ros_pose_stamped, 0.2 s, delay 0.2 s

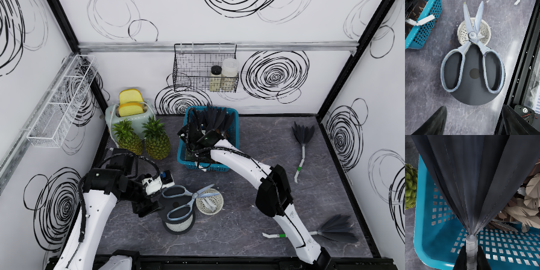R 417 84 126, 45 13 -88, -4 -99 -16, 12. L 186 207 220, 17 -50 -85, -94 -33 1, 66. Camera -123 60 929, 63 0 -78, -1 -100 0
right_pose: {position: {x: 0.4166, y: 0.0840, z: 0.1265}, orientation: {x: -0.970, y: 0.036, z: -0.230, w: 0.076}}
right_gripper: {position: 0.0123}
left_pose: {position: {x: 0.1862, y: 0.2068, z: 0.2203}, orientation: {x: 0.784, y: -0.557, z: 0.221, w: 0.161}}
left_gripper: {position: 0.0659}

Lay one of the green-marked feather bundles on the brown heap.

right_pose: {position: {x: 0.4212, y: 0.0840, z: 0.1150}, orientation: {x: -0.971, y: 0.040, z: -0.226, w: 0.072}}
right_gripper: {position: 0.0284}
left_pose: {position: {x: 0.1867, y: 0.2067, z: 0.2196}, orientation: {x: 0.785, y: -0.556, z: 0.219, w: 0.162}}
left_gripper: {position: 0.0657}
